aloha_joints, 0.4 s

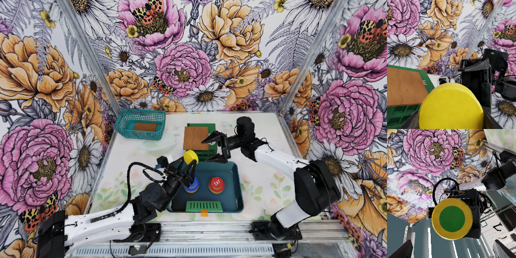R joints 25 91 58 17 -83 108, 250 -3 281, -31 95 -5, -53 -21 -82, 82. L joints -65 45 17 37 -33 -24, 201 73 287, 83 -54 12, -53 -70 48, 63. Camera -133 47 886, 64 1 -77, -1 -100 -2
[-1.143, 0.791, 0.304, 0.639, -0.567, -0.412, 0.68, 0.431, 1.596, 1.010, 0.296, -1.444, 1.889, 0.87]

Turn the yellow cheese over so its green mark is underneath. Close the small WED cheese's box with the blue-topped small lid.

[-1.143, 0.791, 0.303, 0.638, -0.567, -0.410, 0.56, 0.436, 1.646, 1.131, 0.207, -1.407, 1.853, 0.88]
